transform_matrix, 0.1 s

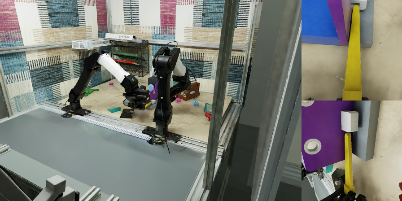R 239 -174 92, 2 81 -59, -1 -59 -81, 22. L 158 -94 45, 71 4 -70, 5 -100 -1, 17. Camera -864 -705 576, 82 44 -37, 47 -88 0
right matrix: 1.000 -0.009 0.022 0.239 -0.023 -0.592 0.806 -0.174 0.006 -0.806 -0.592 0.092; gripper: 0.022
left matrix: 0.700 0.048 0.712 0.158 0.026 -0.999 0.042 -0.094 0.714 -0.011 -0.700 0.045; gripper: 0.017

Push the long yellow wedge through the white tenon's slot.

right gripper: 0.023
left matrix: 0.702 0.048 0.710 0.163 0.033 -0.999 0.035 -0.093 0.711 -0.001 -0.703 0.043; gripper: 0.002
